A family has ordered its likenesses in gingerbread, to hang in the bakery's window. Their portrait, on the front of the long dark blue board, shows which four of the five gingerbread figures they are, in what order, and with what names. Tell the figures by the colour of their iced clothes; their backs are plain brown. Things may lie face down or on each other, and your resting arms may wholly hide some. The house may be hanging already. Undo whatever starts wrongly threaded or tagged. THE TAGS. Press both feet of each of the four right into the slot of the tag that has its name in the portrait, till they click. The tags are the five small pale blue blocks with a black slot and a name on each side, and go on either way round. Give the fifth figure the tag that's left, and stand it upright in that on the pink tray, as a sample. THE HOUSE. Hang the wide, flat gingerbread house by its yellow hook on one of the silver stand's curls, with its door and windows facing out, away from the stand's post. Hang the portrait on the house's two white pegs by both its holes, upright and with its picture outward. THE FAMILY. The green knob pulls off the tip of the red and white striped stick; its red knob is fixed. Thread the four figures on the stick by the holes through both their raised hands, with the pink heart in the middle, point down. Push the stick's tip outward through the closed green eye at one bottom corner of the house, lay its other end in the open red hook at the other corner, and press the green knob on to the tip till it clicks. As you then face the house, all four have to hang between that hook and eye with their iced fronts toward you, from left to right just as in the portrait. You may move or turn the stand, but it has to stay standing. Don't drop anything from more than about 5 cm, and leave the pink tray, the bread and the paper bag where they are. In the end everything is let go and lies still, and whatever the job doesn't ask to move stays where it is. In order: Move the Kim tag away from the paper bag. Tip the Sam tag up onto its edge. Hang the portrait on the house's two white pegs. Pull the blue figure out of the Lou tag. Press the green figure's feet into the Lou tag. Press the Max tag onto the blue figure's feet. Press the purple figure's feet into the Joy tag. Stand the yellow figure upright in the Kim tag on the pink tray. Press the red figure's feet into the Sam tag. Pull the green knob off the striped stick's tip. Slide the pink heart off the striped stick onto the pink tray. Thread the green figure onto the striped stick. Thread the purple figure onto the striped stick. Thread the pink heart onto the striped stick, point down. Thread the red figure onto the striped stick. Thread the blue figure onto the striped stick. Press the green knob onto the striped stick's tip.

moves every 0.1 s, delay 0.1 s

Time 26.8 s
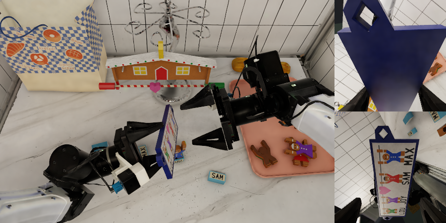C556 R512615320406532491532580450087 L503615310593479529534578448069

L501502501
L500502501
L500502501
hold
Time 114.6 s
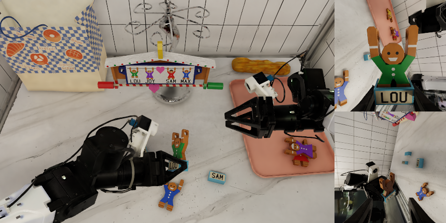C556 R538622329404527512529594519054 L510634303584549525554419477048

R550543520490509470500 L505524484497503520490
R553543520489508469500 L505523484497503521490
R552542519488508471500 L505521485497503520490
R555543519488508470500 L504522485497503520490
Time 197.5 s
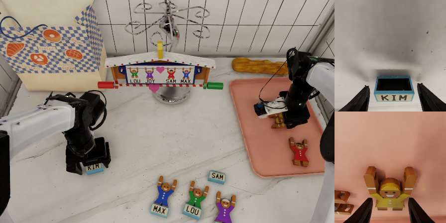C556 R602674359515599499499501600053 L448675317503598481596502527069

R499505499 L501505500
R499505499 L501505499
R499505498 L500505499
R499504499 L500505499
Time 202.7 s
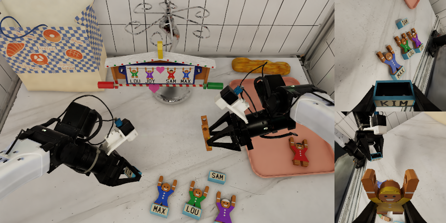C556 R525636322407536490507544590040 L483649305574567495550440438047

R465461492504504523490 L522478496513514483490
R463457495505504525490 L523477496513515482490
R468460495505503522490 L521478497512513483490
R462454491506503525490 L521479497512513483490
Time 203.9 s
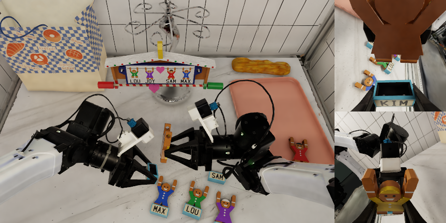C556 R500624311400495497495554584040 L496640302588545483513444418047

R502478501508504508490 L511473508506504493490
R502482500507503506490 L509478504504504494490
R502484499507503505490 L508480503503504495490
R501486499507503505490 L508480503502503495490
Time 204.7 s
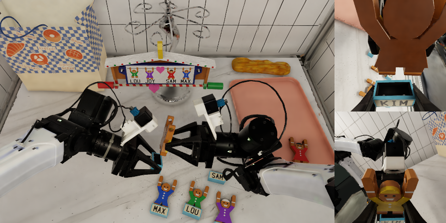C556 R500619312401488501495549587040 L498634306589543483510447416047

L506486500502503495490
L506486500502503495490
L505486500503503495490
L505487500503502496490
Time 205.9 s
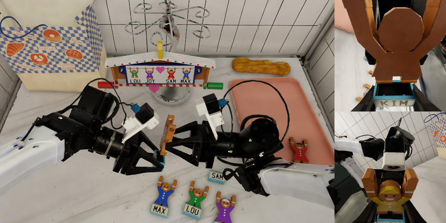C556 R500618312401487500494548588040 L499631306590540482506447415047

hold
hold
hold
hold
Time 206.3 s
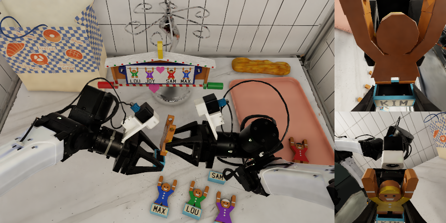C556 R500619312401487500494548587040 L499631306590539482506448415047

hold
L501498501
L503495503501498500490
L505491505
L506489506502498500490
L505491507
L503495507
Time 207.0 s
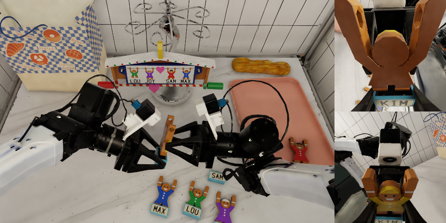C556 R500619312401487500494548587040 L501628306591538483506448415047

L501499505
L501500504
L501500504
L501500504
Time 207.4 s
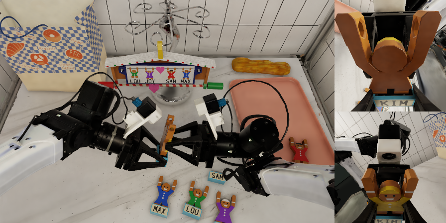C556 R500619312401487501495548587040 L501627307591539483507448415047

L501500504
L501500504
L501500503
L501500502
L500500502
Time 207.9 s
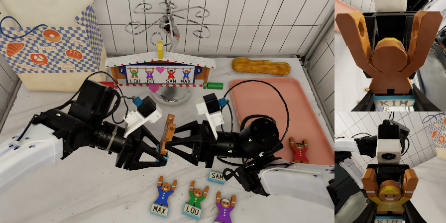C556 R500619312401487502495548587040 L501627307590540484508448415047

hold
hold
hold
hold
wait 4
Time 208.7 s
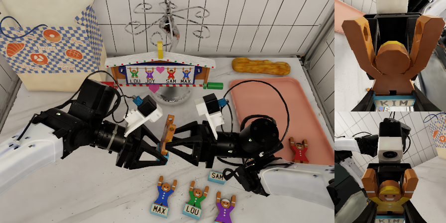C556 R500619312401487501494548587040 L501627308590540485508449414047

L501498501
L501496502501501500490
L502491506502502499490
L502485509504503499490
L503480511505503498490
R498501497 L503476512507504497490
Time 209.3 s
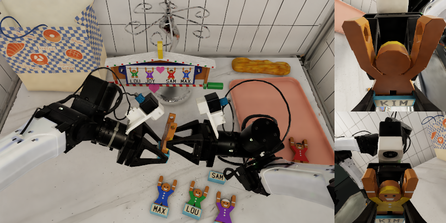C556 R501618313401486503496548588040 L502625310590541484507451413047

R498502496 L502481507504503497490
R498505495499498498490 L502483507502502496490
R498506494499497498490 L502483505504501495490
R498506494499496497490 L502483504507502495490
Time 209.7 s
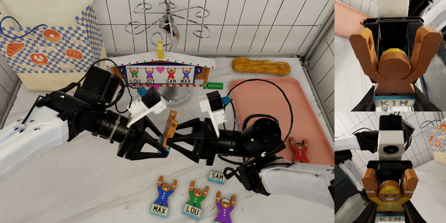C556 R501617314401485505497547588040 L502624311588543482506451413047

R498507494499496497490 L502484504506501495490
R498506494499496498490 L502484505504501495490
R498506494498497498490 L502484504504500495490
R498505494499497498490 L502484504504501495490
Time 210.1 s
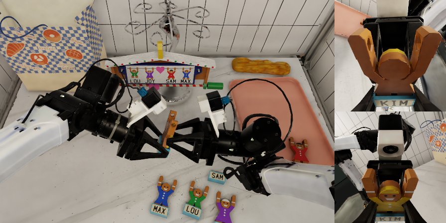C556 R501617314401486504497546589040 L502624311588543482505452413047

R499505495499497498490 L502488502503500495490
R499505495499497499490 L502491500502499495490
R499505495499497499490 L501493499500498495490
R499504495499497499490 L501496497499498496490
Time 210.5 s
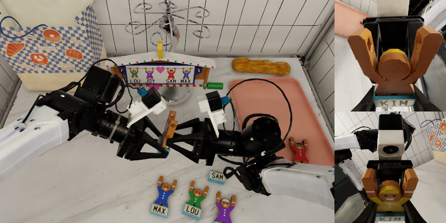C556 R501617314401487504497547588040 L502624311588543482506451413047

R499504495499497499490 L501495498500498496490
R499503495 L501497497500498496490
R499503495 L501498495499498496490
R499502496 L501499495499498497490
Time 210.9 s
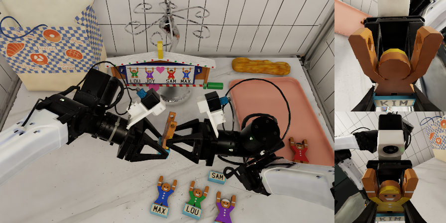C556 R501618313401488503497548587040 L502625310589542483507450414047

R499501496 L501498496499499497490
R499501497 L501498496
R499501498 L501498497
R499500498 L501497497
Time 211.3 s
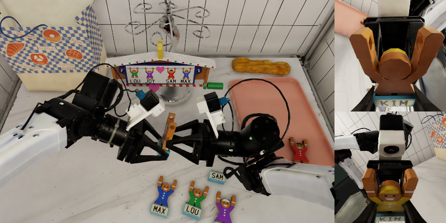C556 R501618313401488502496548587040 L502625310589541483507448415047

L501497497
L501497498
L501497498
L500497499
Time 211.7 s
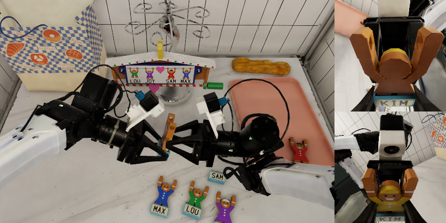C556 R501618313401488502496548587039 L502625310590540483507448415047

L500497499
L500498499
L501498499
hold
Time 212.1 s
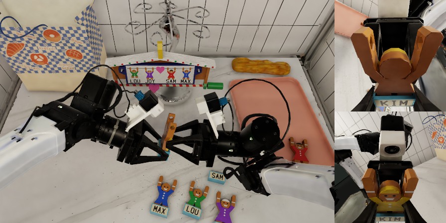C556 R501618313401487502495547588039 L502625310590540484507449414047

hold
L500499500500500500518
L500499499500500500518
L500499499500500500516
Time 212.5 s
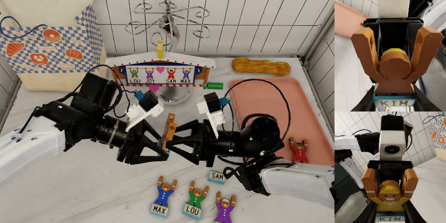C556 R499620309401489496491549586039 L503623310591537484505451413063

R504493512502506502490 L497507498497499503500
R506487518504510504490 L496514498495499506500
R505487518504510504490 L496515497494499506500
R505487517504509504490 L493512497494499506500
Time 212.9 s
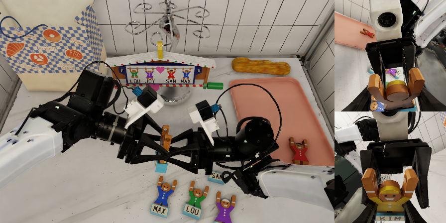C556 R499622307401491493489551585039 L503621310592535485503453412064

R504488514503508503490 L490508499495499505500
R502489509503505503490 L483499501496499505500
R500491505503503502490 L476492504497499504500
R500492502502502502490 L472487503497499503500
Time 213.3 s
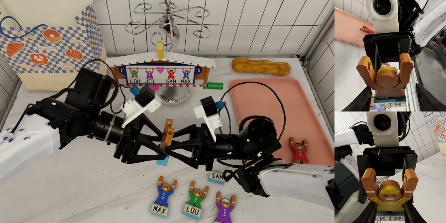C556 R500620311401489499494550587039 L500619311591537485505452413064

R500495500 L470487500496501503500
R500498499 L475492495494502502500
L479495492493503502500
R505501504500502498490 L492506488493500503500
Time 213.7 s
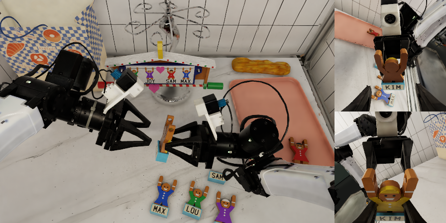C556 R500618312401487501495548588039 L491612314591539488508454411064

R511501510500505497490 L502514489494497504500
R521502520501510495490 L513523490496491506500
R527505527500514493490 L520528492499485509500
R525509526499514492490 L520524498501484509500
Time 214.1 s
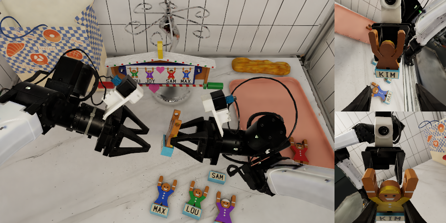C556 R505616315401488507501545589039 L493617310590542489512451414064

R525514528498515491490 L521523507503480509500
R527518530498516490490 L522525513503477510500
R526519529498515491490 L519527512503477510500
R527520529499515491490 L520526512503477510500
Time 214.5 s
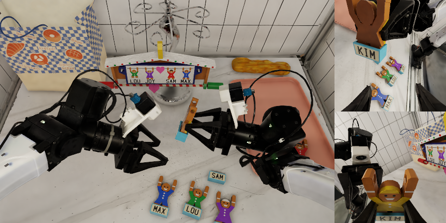C556 R515618326404495527522542588039 L502625307586551502529455416064

R527521529500515491490 L519525514505475509500
R526520527500515492490 L517525513505476509500
R528520528501515492490 L516527512505476509500
R529521529501516492490 L516527514505474509500
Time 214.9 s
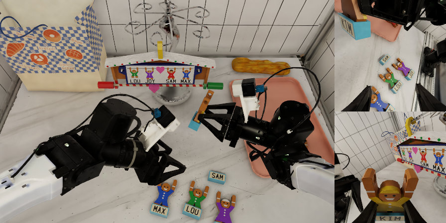C556 R522621334408500540537539584039 L509631307580558515544461419064

R528521529500515492490 L515528514504475509500
R528524530500516492490 L515533513503475511505
R529526531499516491490 L513535513504474511505
R528526530499515492490 L512532513504475510500
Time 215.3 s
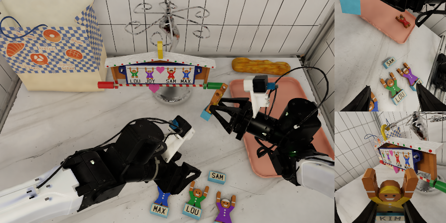C556 R531625343417504556554533578039 L517638306571564530560468427067

R529524531499516492490 L514527513506475509500
R530524531500516492490 L515522515507474509500
R529523529500515492490 L516517515507475508500
R531522530500516492490 L515519514507475508500
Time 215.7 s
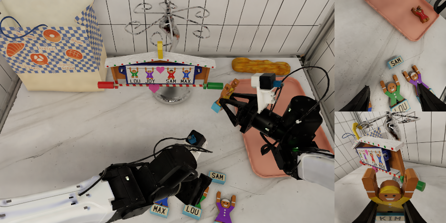C556 R541630352428509569568528567039 L524648305558570542574477437068

R531521532501516492490 L512523513507474509500
R530519530502515492490 L509526510506476511500
R531519531503516492490 L507528508506476512500
R532519531503517492490 L505529508506475513500
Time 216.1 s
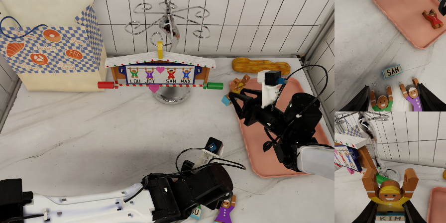C556 R551636362443514581582522553039 L534654306543571555586485452068

R530516530503516492490 L503527507506476513500
R532516530503516492490 L498525506505479513500
R534517531504517492490 L492523505505481513500
R532517529503516493490 L489520506505484512500
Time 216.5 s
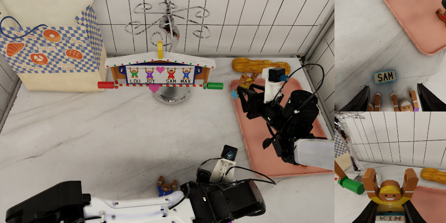C556 R559640371457515589590515541039 L541660307530572562593491465068

R532521529503517493490 L486516506505488510500
R532522528503517492490 L483512505504491509500
R532523529503517492490 L482509505504494508500
R533527528503516492490 L485507505504495508500
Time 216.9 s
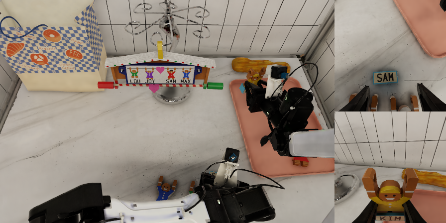C556 R570646381476515596597507523039 L541662307522573565596494473068

R532528526503516493490 L487507505504496507500
R530528523503514493490 L487507504504496507500
R521521516502511495490 L489507503504497506500
R515520511502508496490 L492506502503498505500
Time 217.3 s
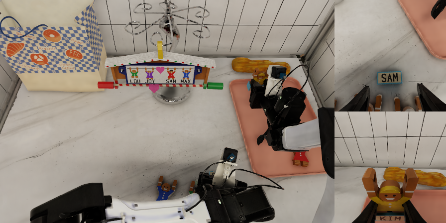C556 R578654389492515599600501508039 L539663308518572567597498476068

R511519508502505497490 L495503501501499503500
R508523506502504497490 L497502500
R506523504500503498490
R504520502
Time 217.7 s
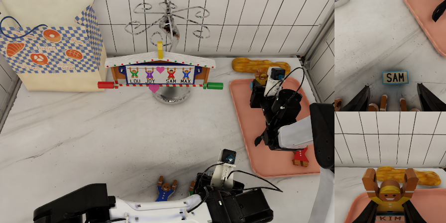C556 R581658391497513599600498504039 L538664308515572568597502477068

R502516501
R501516501
R500519500
R500519499
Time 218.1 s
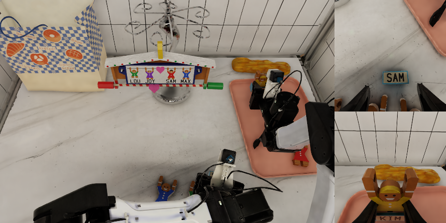C556 R582660392498512599600498502039 L538664308515572568597502477068

R500518499
R500517499
R500515499
R500514499
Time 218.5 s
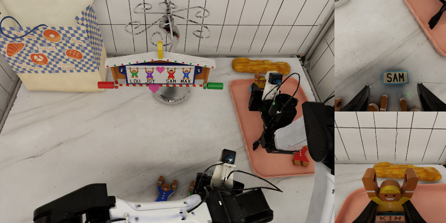C556 R582663392498512599600498502039 L538664308515572568597502477068

R500512499
R500512499
R500512499
R500513499
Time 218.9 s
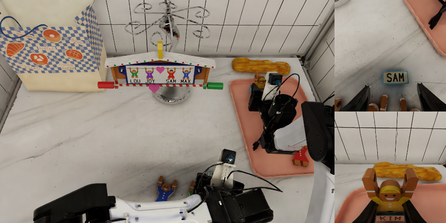C556 R582663392498512599600498502039 L538664308515572568597502477068

R500512499
R499507499
hold
hold
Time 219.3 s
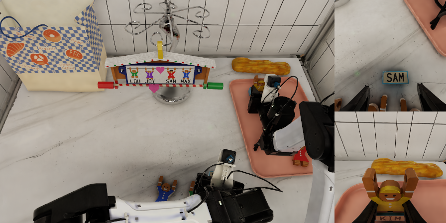C556 R582666391499513599600497502039 L538664308515572568597502477068

hold
R499501500500499500536
R499501500500499500536
R500501500500499500532
hold
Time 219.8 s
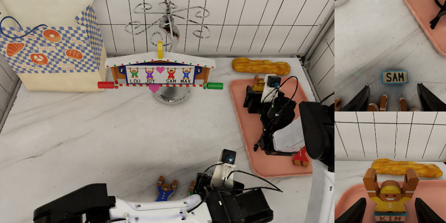C556 R582666391499513599600497502073 L538664308515572568597501477068

hold
hold
hold
R499498496
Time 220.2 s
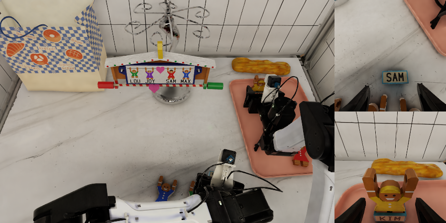C556 R582666391498513599600497503074 L538664308515572568597501477068

R499496491 L500500501498500500500
R499491481
R500485473 L501499500496500501500
R500473469 L501499501495500502500
